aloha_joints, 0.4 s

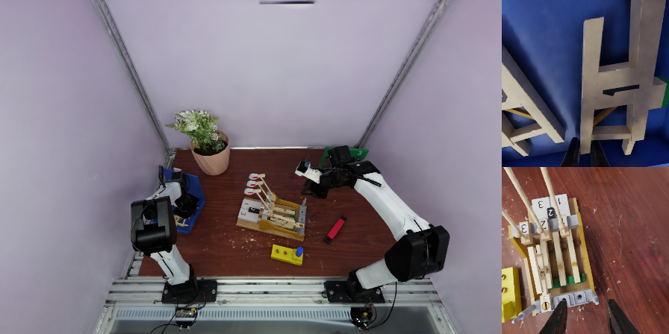R joints 14 87 81 -58 -29 -45, 324 -140 214, 25 57 -78, 91 -42 -1, 34. L joints 11 102 63 -47 3 -51, 313 356 28, 7 -4 -100, 88 -47 9, 8. Camera -123 67 884, 64 1 -77, 0 -100 -1
[0.185, 1.776, 1.097, -0.822, 0.054, -0.887, 0.09, 0.251, 1.521, 1.416, -1.011, -0.513, -0.786, 0.40]

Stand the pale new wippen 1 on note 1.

[0.187, 1.702, 1.223, -0.974, 0.060, -0.894, 0.01, 0.251, 1.521, 1.416, -1.011, -0.513, -0.786, 0.40]
